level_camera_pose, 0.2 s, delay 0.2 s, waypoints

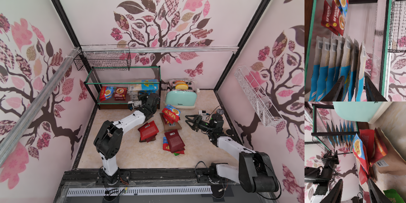R 231 720 440, -77 23 59, 18 97 -14, 47. L -93 637 588, -46 19 87, -10 -98 16, 36. Camera 883, -1 77 64, 100 1 0
R558680360423523559518597486047 L477659397454519587490402516036

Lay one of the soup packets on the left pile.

R558682363426524563518597485047 L491665390497531595500405531036
